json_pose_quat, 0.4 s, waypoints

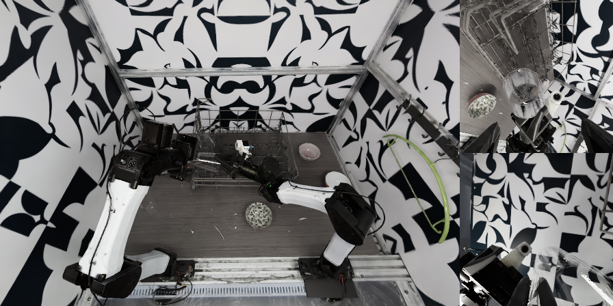R 308 104 328, 31 92 25, 11 22 -97, 6. L 277 176 375, 59 -44 -68, 66 -22 72, 85. Camera -120 67 885, 63 -1 -78, -2 -100 0
{"right": {"position": [0.308, 0.104, 0.328], "rotation": [0.777, -0.608, 0.087, -0.141], "gripper": 0.006}, "left": {"position": [0.277, 0.176, 0.375], "rotation": [0.375, 0.767, 0.501, 0.140], "gripper": 0.085}}

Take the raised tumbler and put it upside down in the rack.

{"right": {"position": [0.311, 0.094, 0.340], "rotation": [0.793, -0.581, 0.089, -0.161], "gripper": 0.000}, "left": {"position": [0.305, 0.156, 0.343], "rotation": [0.375, 0.764, 0.504, 0.147], "gripper": 0.086}}
